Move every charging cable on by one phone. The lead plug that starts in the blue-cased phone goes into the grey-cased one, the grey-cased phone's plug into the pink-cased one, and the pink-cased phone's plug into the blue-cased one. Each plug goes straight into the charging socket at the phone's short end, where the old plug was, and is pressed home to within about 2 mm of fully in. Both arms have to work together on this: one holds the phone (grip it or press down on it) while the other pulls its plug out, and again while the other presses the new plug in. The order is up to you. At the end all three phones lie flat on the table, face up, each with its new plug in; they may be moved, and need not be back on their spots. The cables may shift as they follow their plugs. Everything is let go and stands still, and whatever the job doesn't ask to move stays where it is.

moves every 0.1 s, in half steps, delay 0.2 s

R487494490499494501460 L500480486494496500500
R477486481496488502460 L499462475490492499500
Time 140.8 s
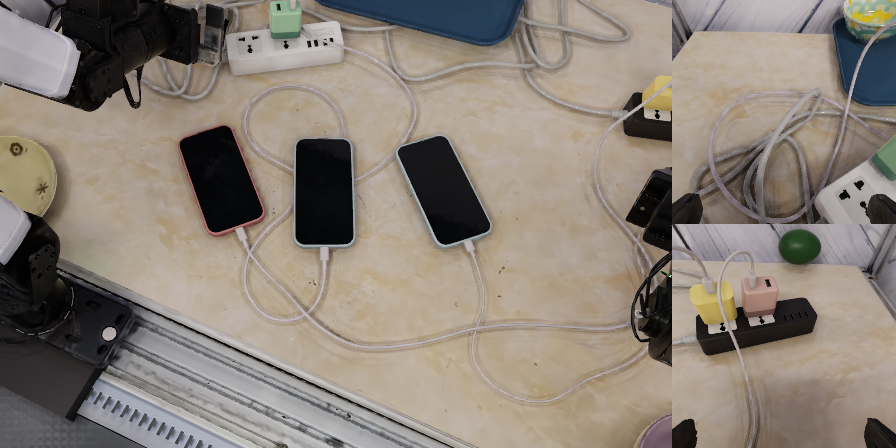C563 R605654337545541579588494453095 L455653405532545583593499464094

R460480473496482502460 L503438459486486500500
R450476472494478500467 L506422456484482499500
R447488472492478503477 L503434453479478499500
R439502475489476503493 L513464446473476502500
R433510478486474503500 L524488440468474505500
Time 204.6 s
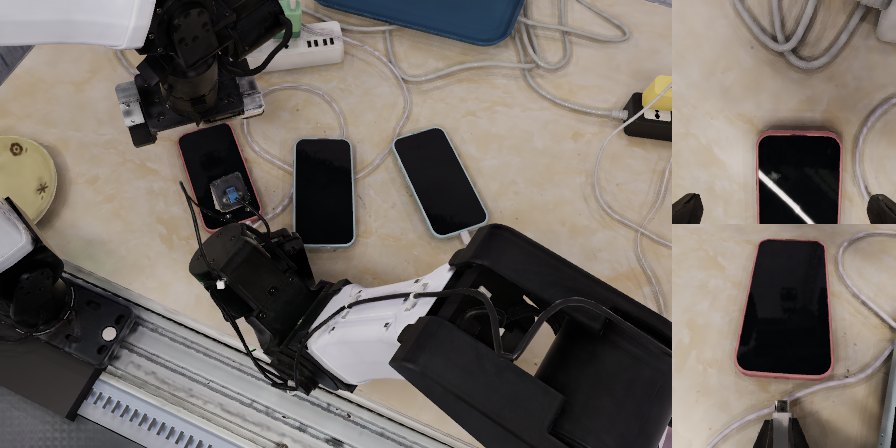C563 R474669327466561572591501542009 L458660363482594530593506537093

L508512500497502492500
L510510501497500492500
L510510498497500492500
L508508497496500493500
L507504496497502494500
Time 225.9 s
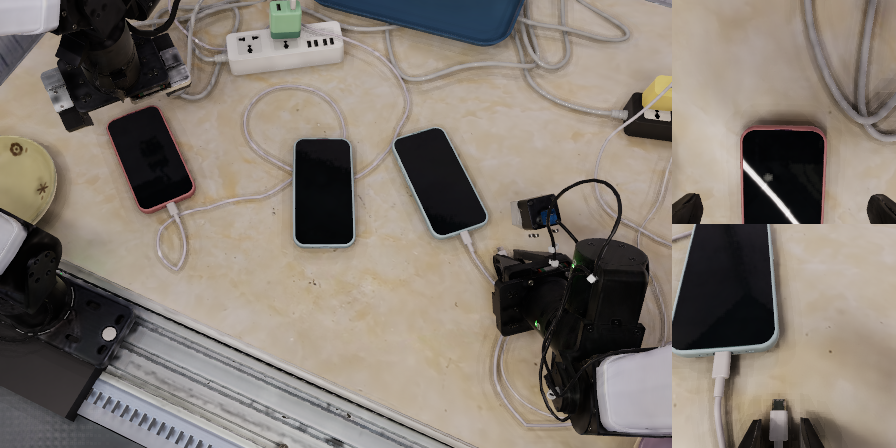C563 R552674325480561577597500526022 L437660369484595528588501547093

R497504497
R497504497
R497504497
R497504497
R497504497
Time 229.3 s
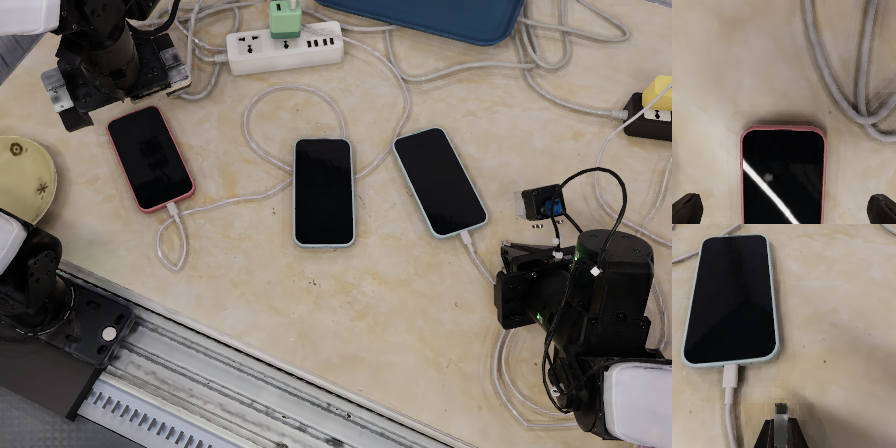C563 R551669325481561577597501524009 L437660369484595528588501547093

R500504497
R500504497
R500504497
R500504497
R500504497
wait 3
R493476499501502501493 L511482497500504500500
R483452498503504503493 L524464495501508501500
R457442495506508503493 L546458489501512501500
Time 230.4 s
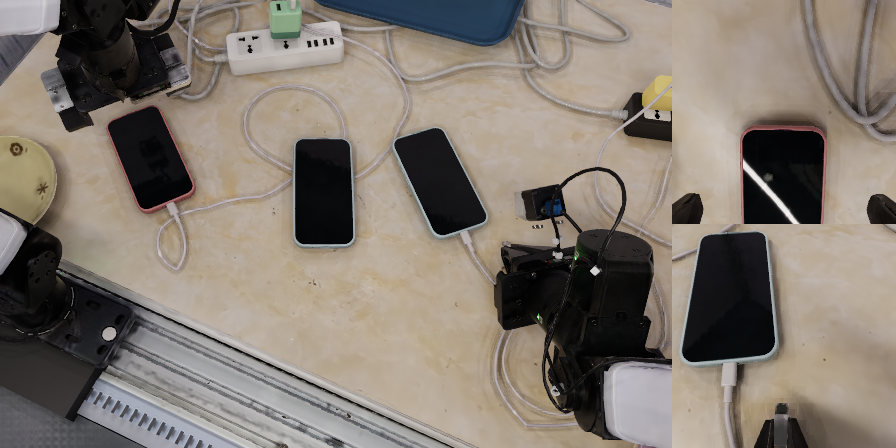C563 R551670325481561577597501524009 L437660369484595528588501547093

R439452489502510504493 L560464483500514503500
R433478480493514504493 L560474477499512504500
R440496479490522504493 L559486476497510506500
R443498484494526503493 L556492479497508509500
R442498489499528504493 L558494480499506507500
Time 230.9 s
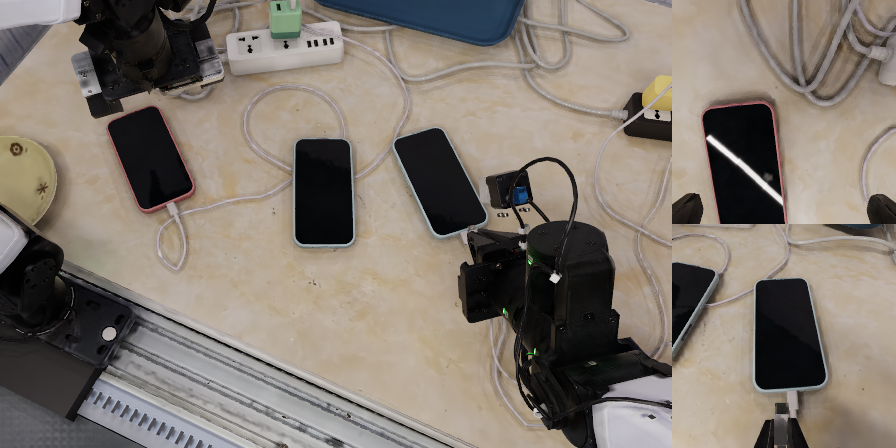C563 R536658324478557579597501526009 L452653368490594531594499534093

R470500496500526503493 L534496488502502507500
R470500499503526503493 L534496488502502507500
R460498498504526504493 L541496486502504507500
R435496493504522504493 L556496487502506507500
R458494498504520504493 L541498489503504506500
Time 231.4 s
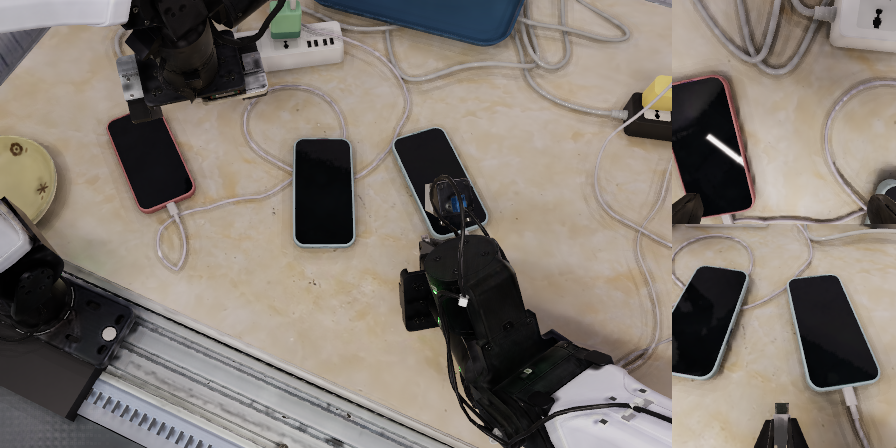C563 R523659321483558580598502519009 L464652365491595531597501526093

R463496501507524504493 L537498491502502507500
R458504498506524503493 L541498489502504507500
R435510493506520503493 L556498490504508507500
R457504495506518503493 L538500489503506506500
R466516501507520504493 L538502489503506508500
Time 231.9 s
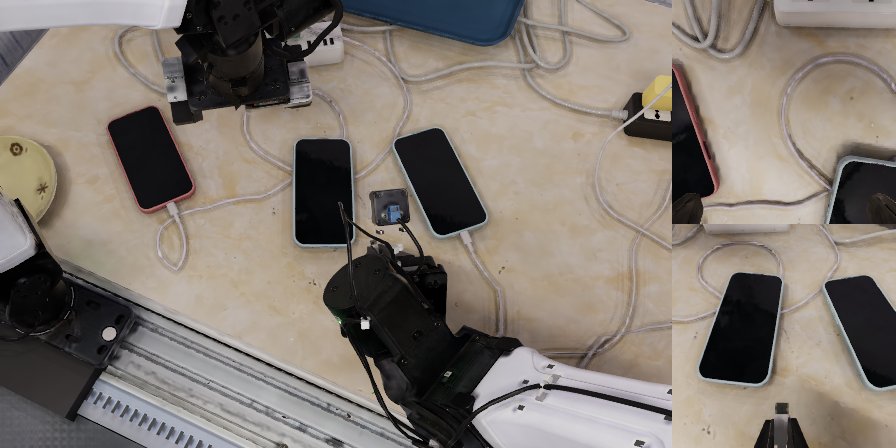C563 R508659319486556582599503514009 L477652363493595532598501518093

R463530504506522503493 L546504489503506508500
R453542505507520501493 L556504490503508508500
R466536507507516504493 L555516486502510507500
R492526512509516505493 L538520489502508507500
R506518514509514505493 L528524494504506507500
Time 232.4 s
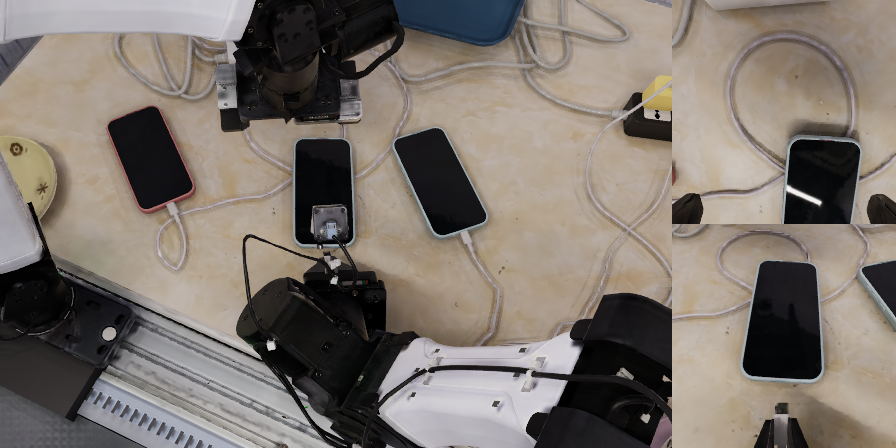C563 R497665318492556583600503508009 L490654360495594533600502509093

R506516514509512505493 L525522497503506506500
R505514513507510504493 L525516499506506503500
R506508508506508503493 L517514502506504503500
R507504507506506503493 L507514504506504503500
R507500507506506500493 L502516507506504503500
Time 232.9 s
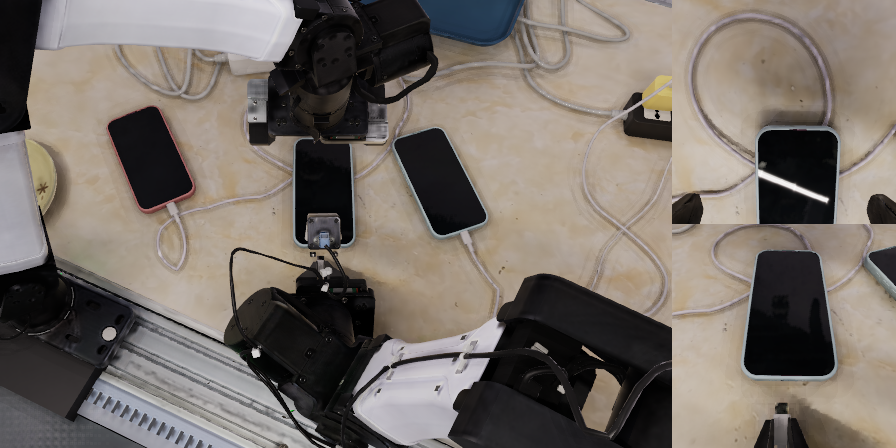C563 R497669319494554584600505504009 L495658358495594532600504504093

R509502505506506500493 L497520506504504504500
R510504504504506498493 L493526504503504506500
R510504504504506498493 L487530502503504508500
R510504501 L486526500503504508500
R507504501 L486518500502502507500
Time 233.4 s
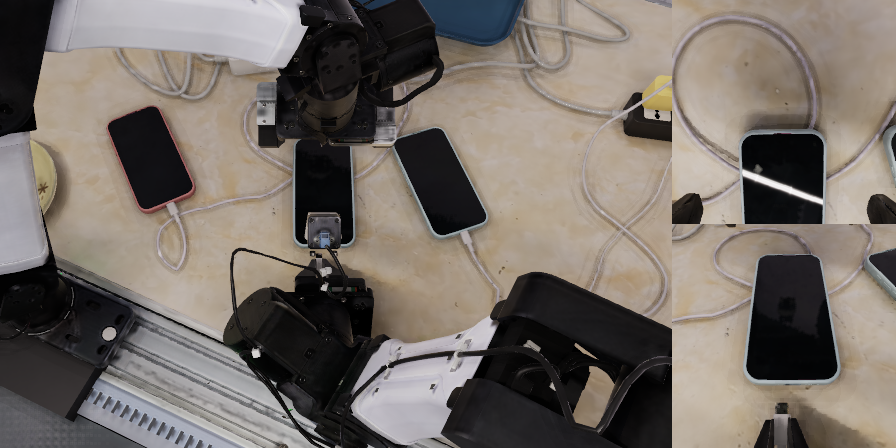C563 R497668320494553585600506503009 L497659358497594533600502503093

R506502500 L487512502503502506500
R504504498 L486512500502502507500
R504504498 L486512500502502507500
R503504497 L484512499502502507500
R503504497 L486510500502500507500
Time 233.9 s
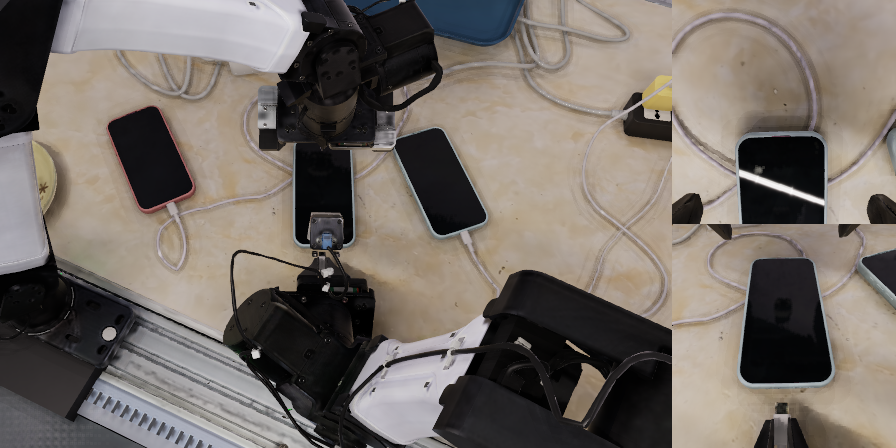C563 R497668321496551586600506501009 L497661358497594534600502502093

R503504497 L490506502
R503504497 L496502502
R503504497
R501502499
hold
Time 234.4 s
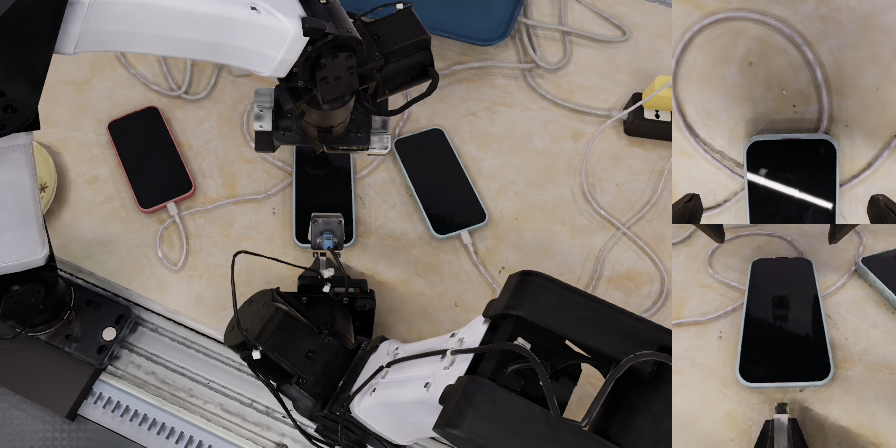C563 R498669320496551586600506501009 L496662359495594534600505501093

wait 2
R500506500 L503518497
R501508501 L506534497500498503500
R501510501 L507540496
R500510503 L507538498
R499508504 L509528503503494494500
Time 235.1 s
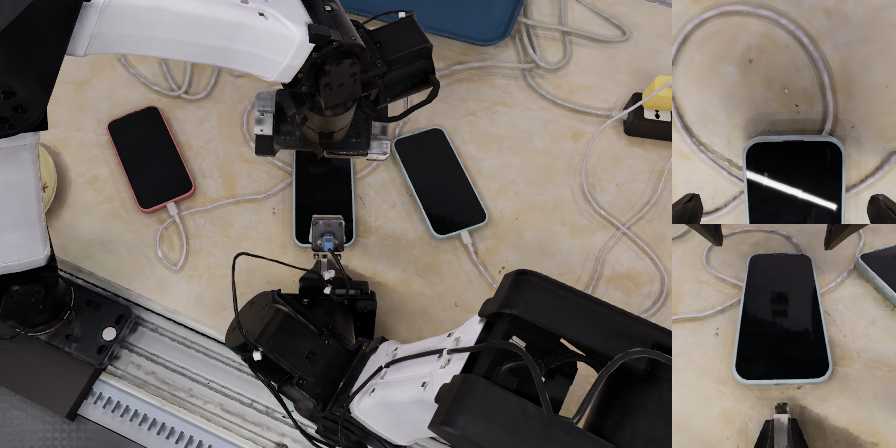C563 R498670320496552585600505501009 L495666358492594534600509500093

R499508507 L510520504503494494500
R499506507 L511518505503494494500
R499506507 L510518504503494494500
R499506507 L507518504503494494500
R499504504 L506514503501496496500
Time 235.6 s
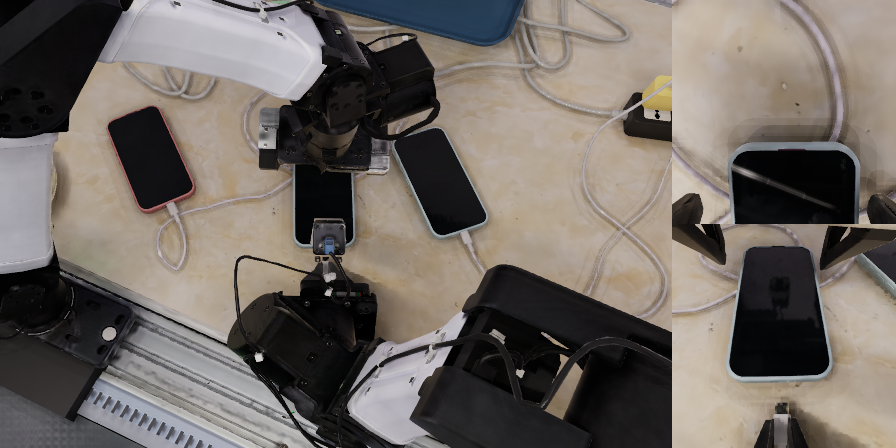C563 R498672321497552586600505501009 L496671358491594534600509501093

R499504507 L506508503501496496500
R497504511 L509502503501496496500
R497504511 L507500501501496496500
R496502507 L506500503501496496500
R493500504 L506500503501496496500
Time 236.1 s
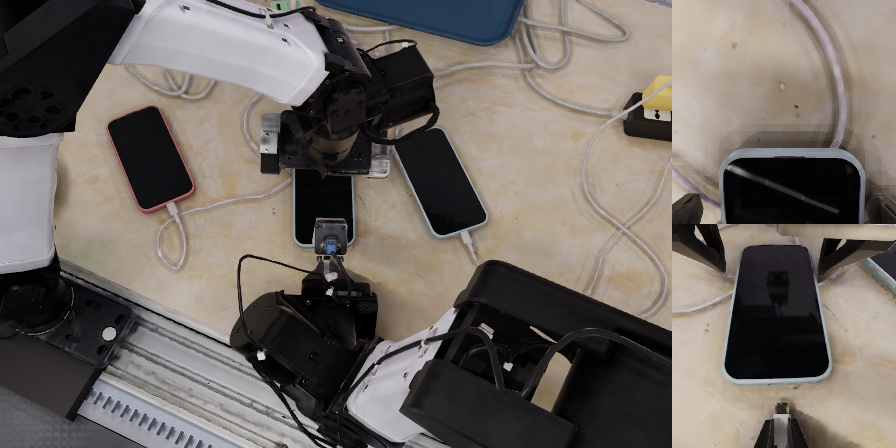C563 R499673322498551586600505500009 L496673358491594534600509502093

R492498503 L504500501
R492500503
R493500502
R494500503
R494500503
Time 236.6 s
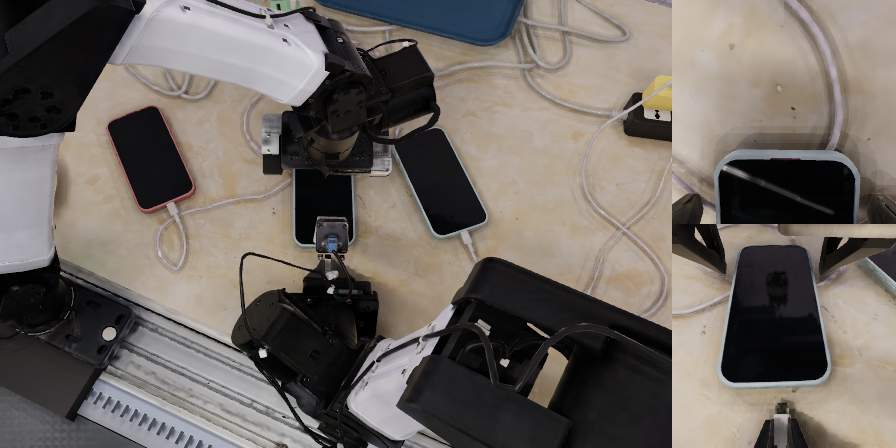C563 R499673322497551586600505500009 L496673358492594534600507504093

R497498503
R496498502
R497498503
hold
hold
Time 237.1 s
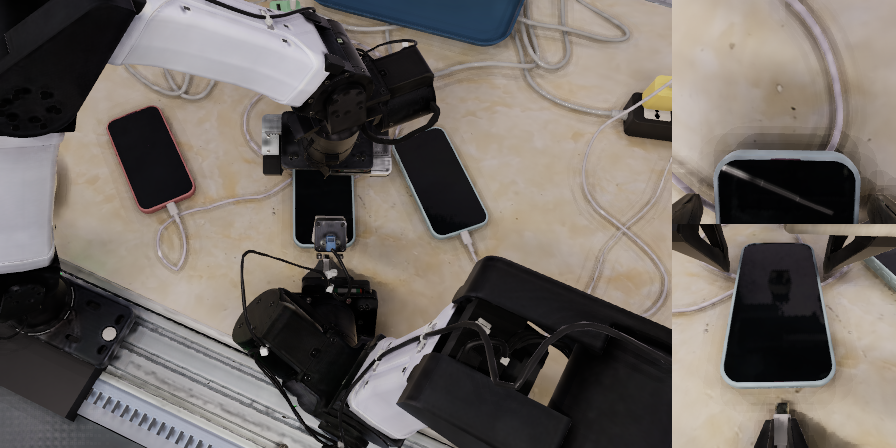C563 R498673322496552585600505501009 L496673358492594534600507504093

hold
hold
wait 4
R500498503 L500498500500500500472
R499498507 L500498500500500500472
R497498506 L500498500500500500485
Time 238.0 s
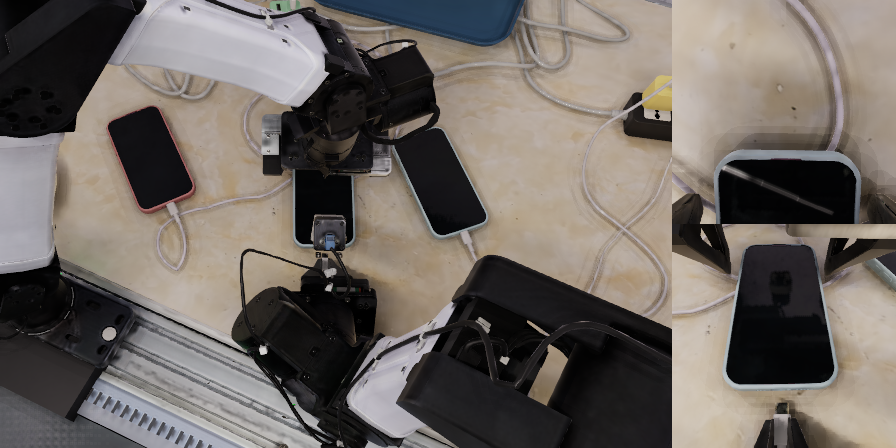C563 R498673322496552585600506501009 L496673358492594534600507504081

R497500503 L500498500500500500492
L500498500500500500492
L500500500500500500491
hold
R499500504501498501493
R500498508
R500498511
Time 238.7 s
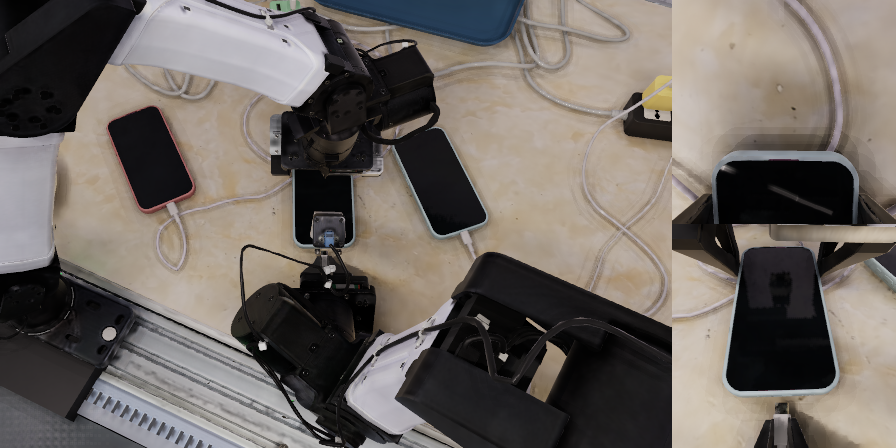C563 R498673323496552586600506501009 L496673358492594534600507504075

R499496510
R499496507
R499496507
R499496507
R499496507
